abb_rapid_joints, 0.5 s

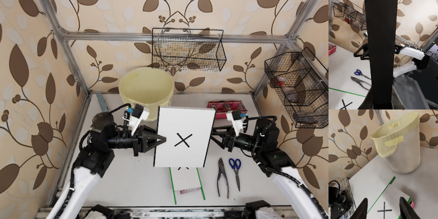R joints 8 56 47 -14 -49 10, 272 -138 300, 50 83 -25, 70 -56 -44, 45. L joints -20 58 58 -8 68 -21, 196 69 403, 4 -100 -4, -88 -6 48, 16. Camera -91 80 921, 61 -3 -79, -3 -100 2
T_ROB_R: MoveAbsJ [8.1,55.6,46.7,-13.9,-48.7,9.6], vmax, fine, tool0;
T_ROB_R: g_MoveTo 45.2;
T_ROB_L: MoveAbsJ [-20.0,58.4,58.5,-7.7,67.7,-21.1], vmax, fine, tool0;
T_ROB_L: g_MoveTo 16.0;

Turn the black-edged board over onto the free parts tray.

T_ROB_R: MoveAbsJ [7.2,52.2,38.1,29.3,-72.1,43.1], vmax, fine, tool0;
T_ROB_R: g_MoveTo 51.2;
T_ROB_L: g_MoveTo 0.0;
